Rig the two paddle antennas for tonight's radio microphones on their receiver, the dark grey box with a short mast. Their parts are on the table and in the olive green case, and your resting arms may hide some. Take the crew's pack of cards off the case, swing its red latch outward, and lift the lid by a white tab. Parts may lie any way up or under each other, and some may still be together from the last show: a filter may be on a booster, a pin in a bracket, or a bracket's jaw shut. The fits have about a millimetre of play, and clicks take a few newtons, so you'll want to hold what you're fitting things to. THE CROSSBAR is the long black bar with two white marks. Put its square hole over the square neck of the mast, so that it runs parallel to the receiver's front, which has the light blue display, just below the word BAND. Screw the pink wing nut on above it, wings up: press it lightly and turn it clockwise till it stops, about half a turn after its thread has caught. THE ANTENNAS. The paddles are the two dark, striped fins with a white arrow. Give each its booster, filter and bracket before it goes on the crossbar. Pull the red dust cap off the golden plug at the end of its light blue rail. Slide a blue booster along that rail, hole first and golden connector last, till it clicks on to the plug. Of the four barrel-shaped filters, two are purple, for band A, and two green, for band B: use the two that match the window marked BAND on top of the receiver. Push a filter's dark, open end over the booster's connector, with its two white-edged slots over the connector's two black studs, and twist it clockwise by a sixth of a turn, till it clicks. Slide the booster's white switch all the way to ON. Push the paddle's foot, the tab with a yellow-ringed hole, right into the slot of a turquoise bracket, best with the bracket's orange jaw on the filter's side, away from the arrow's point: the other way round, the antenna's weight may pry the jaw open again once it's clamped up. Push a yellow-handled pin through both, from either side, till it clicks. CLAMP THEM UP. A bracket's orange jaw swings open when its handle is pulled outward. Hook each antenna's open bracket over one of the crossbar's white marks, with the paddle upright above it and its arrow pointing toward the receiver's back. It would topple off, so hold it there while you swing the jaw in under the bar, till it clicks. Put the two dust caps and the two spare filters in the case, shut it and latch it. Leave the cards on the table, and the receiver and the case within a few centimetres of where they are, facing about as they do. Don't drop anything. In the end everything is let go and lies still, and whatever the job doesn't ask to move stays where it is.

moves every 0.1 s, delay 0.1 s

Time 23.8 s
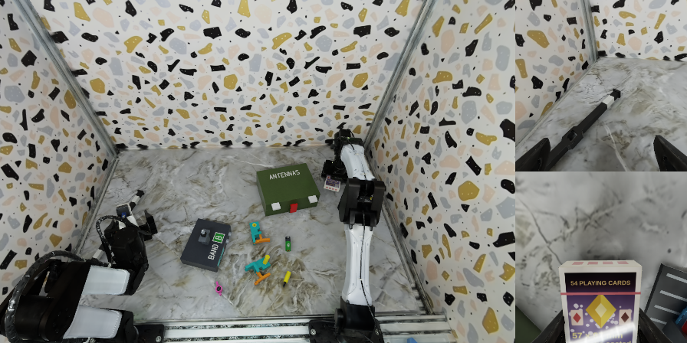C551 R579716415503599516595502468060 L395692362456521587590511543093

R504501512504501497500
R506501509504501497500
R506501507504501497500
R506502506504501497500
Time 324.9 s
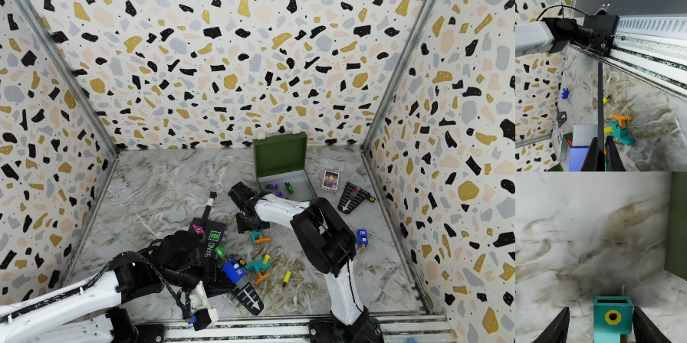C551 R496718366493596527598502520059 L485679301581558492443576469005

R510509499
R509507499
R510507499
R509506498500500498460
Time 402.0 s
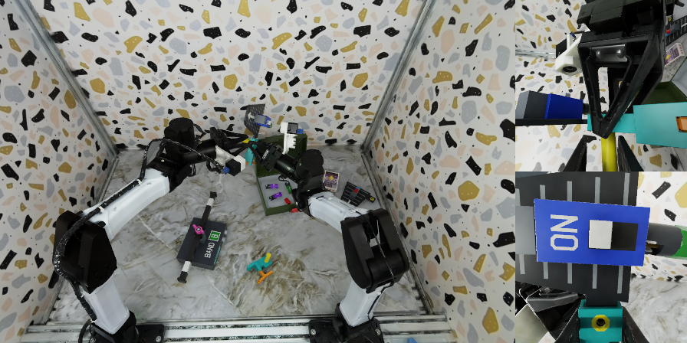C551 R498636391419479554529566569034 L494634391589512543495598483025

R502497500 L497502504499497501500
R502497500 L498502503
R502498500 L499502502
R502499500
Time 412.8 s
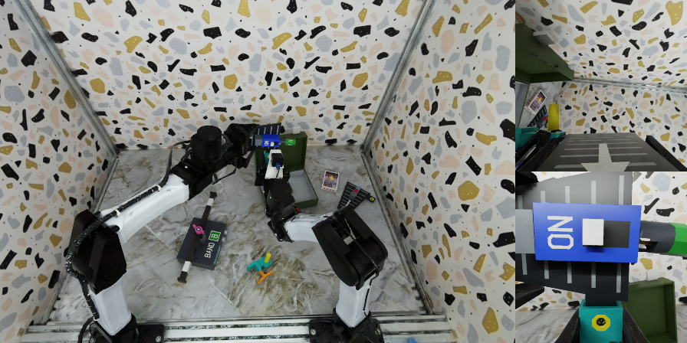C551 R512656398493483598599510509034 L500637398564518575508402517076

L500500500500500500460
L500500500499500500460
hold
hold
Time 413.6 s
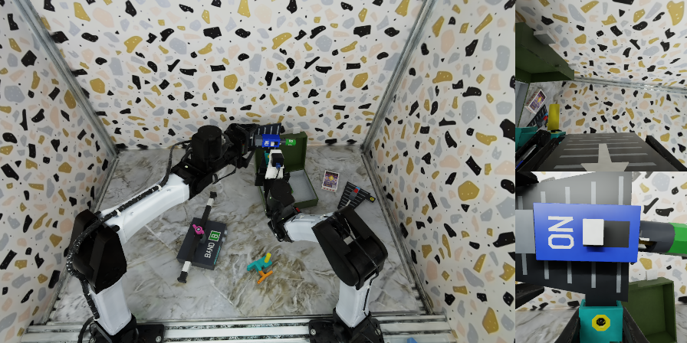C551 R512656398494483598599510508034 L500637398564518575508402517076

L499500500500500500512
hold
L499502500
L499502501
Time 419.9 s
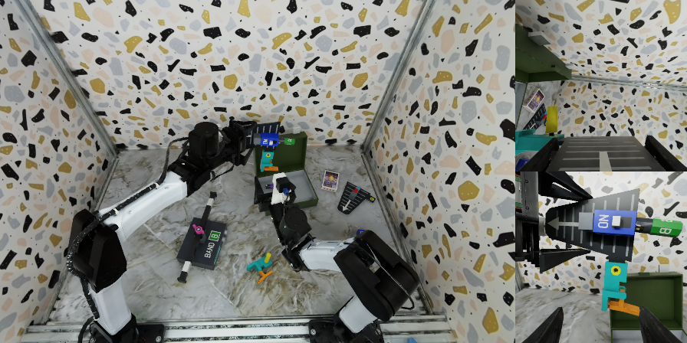C551 R510655375470480593595507531072 L498634398567517572508401515077

R492485470507478502500 L477492473502516512490
R492487470507478502500 L482504469500518513490
R493488470506478502500 L487513466498519514490
R496488471506480502500 L488518467497519514490
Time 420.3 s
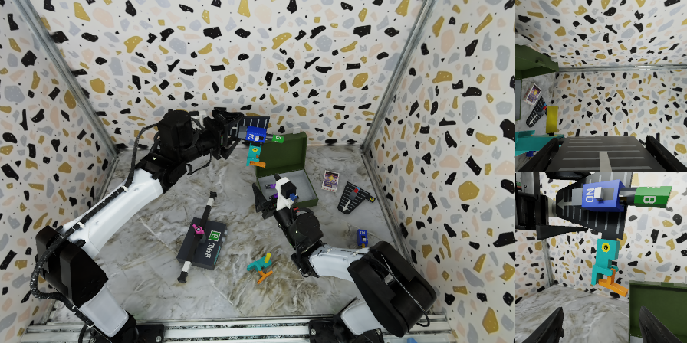C551 R507652368452475584586505551072 L490621389575513565514401504077

R496485469506479503500 L488515462498519513490
R495486467506478502500 L488515459499520512490
R496489469505480502500 L490516460498519511490
R495489468505479501500 L492518458498520511490
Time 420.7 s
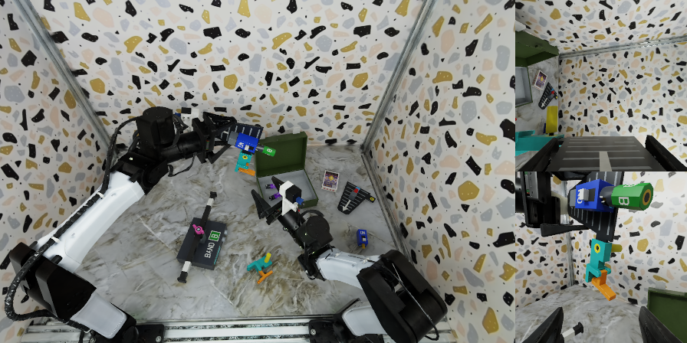C551 R505649361438471572575503566072 L485616378583516554522402496077

R495490467505479500500 L494521456498521511490
R496491469505480500500 L495523459497520510490
R494492469505481500500 L495523459497519509490
R492494472504482499500 L496524462496518508490
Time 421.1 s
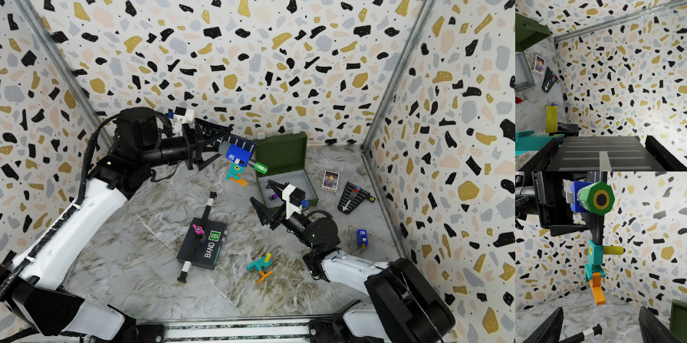C551 R503645354425468558562500579072 L482612366590518541526404486077

R492495475503484499500 L496525466496517508490
R495494479503486499500 L497525471495515507490
R498493483502490500500 L498526479494512507490
R496491489502493500500 L499527488492508506490
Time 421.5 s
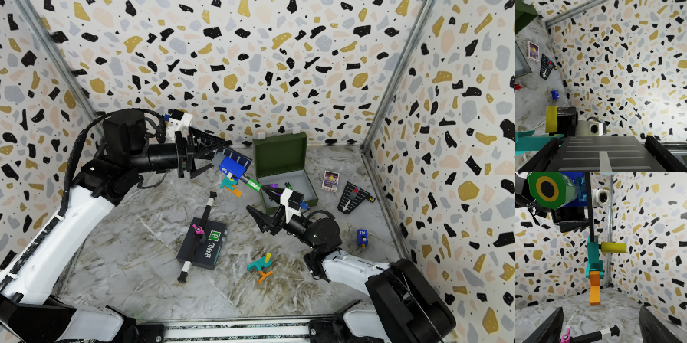C551 R500645349417468546549497587072 L480610355594519530526406477077

R494489494502495501500 L500528495492506505490
R493489497502496501500 L500527499491505505490
R493493499 L500526500491504504490
R492498500 L500526501491504504490
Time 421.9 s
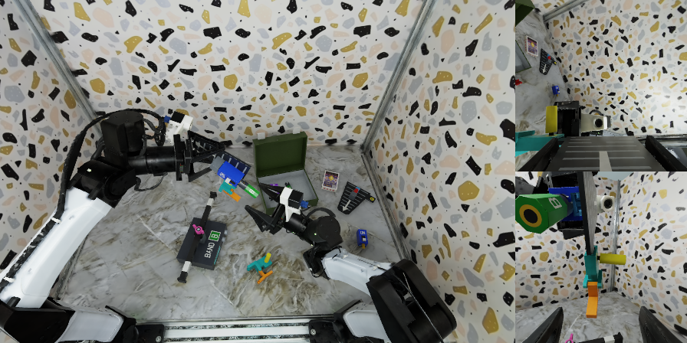C551 R499641348416466542546494589072 L480610353594520527527407476077

R491499501 L500525501492503504490
R492499502 L501523501492503504490
R495499502 L502519502493502503490
R498501503 L502513503495501502490
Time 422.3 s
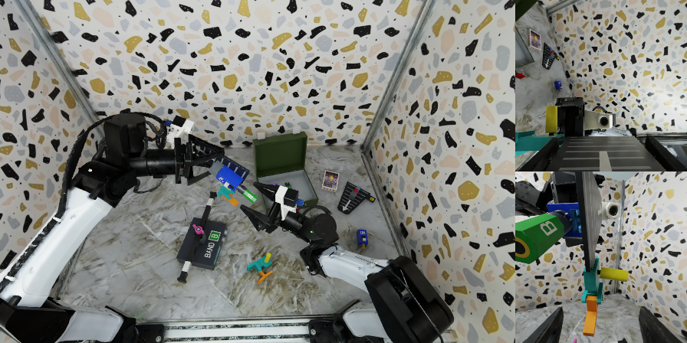C551 R496640347414466539543494590072 L480614352594523524528406479077

R501502503 L502509504497501501490
R501502503 L501505503
R501501503
R501501503
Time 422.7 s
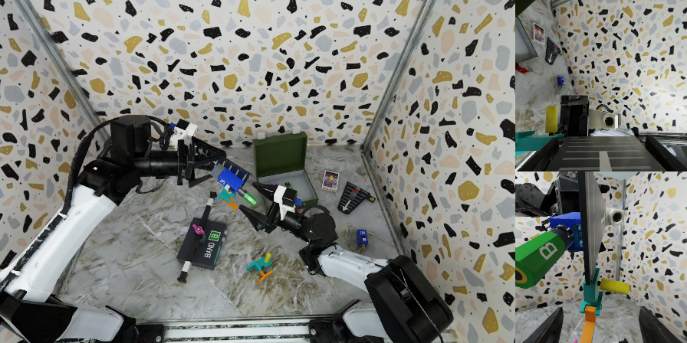C551 R495640347414466539543494590072 L480617353594525522529406482077

R502501502
R501500501
R501500500
hold
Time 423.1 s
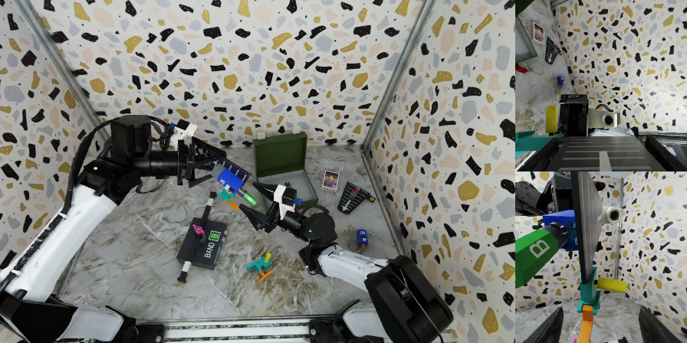C551 R495641348415467540544496590072 L480617353594525522529406482077

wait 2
R496497503501499502500
R492495507501499504500
R491493509502499505500
R491491508502499505500
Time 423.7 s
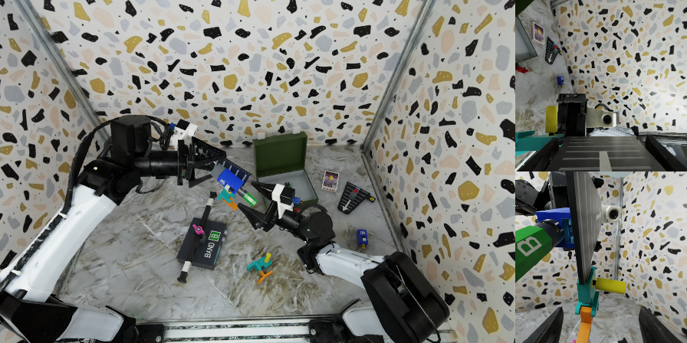C551 R494641349415467540544496590072 L480617353594525522529406482077

R494488505502499505500
R495488503502499504500
R495490503501500503500
R493493504
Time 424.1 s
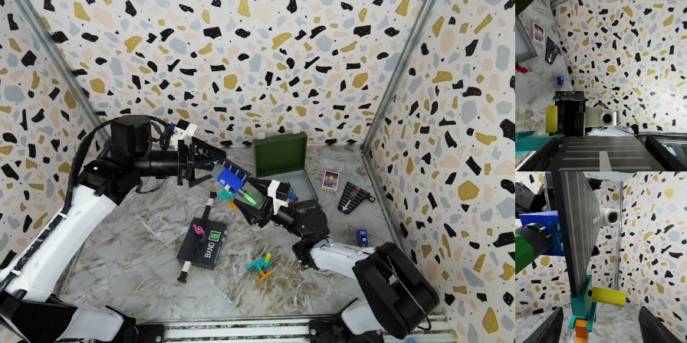C551 R491639351415464539544496590072 L480617353594525522529406482077

R493495504
R495498504
R498501504
R499502503499500500495
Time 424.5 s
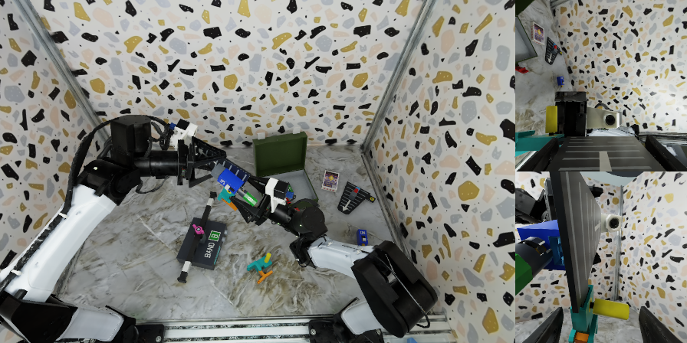C551 R490637351416462539544496590072 L480617353594525522529406482077

R499502503499500500495
R498502503499500500494
R499501503
hold
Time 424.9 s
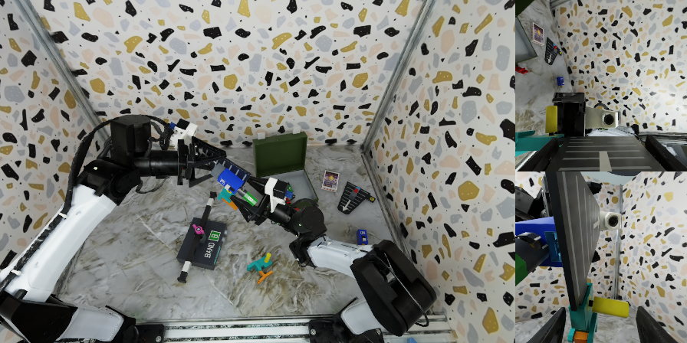C551 R489638352416462539544496590066 L480617353594525522529406482077

hold
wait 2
R500500500500499500495
R500500499500500500495
R500500499500500500492
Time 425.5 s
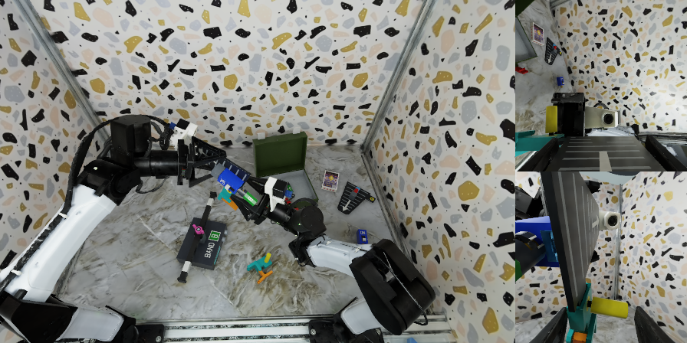C551 R489638352416463540544496590062 L480617353594525522529406482077

R500499498500500500492
R499499498500500500492
R500499498500500500492
R500499499500500500492
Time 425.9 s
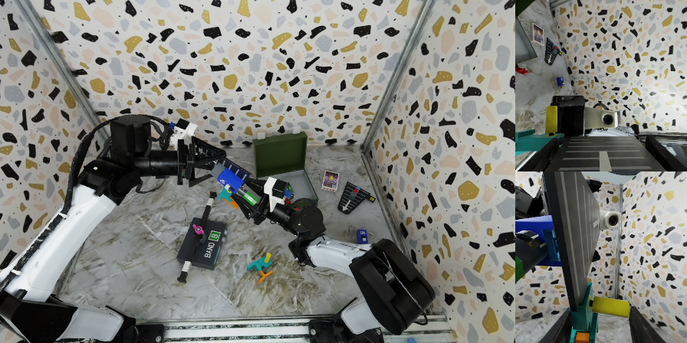C551 R489638352416463539544496590053 L480617353594525522529406482077

R500499499500500500492
R500499499500500500492
R501499499500500500495
R501500499500500500506
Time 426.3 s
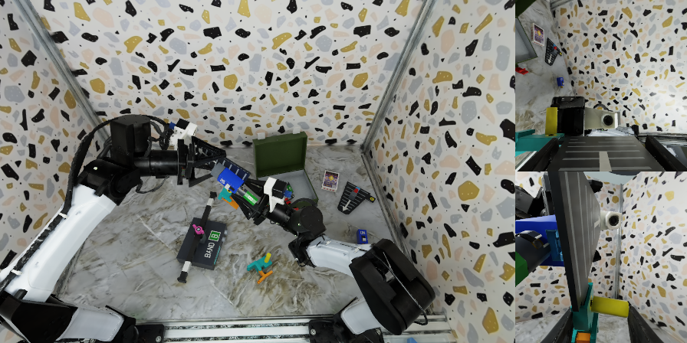C551 R489638352416463539544496590050 L480617353594525523529406482077

hold
hold
hold
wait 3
R500500500
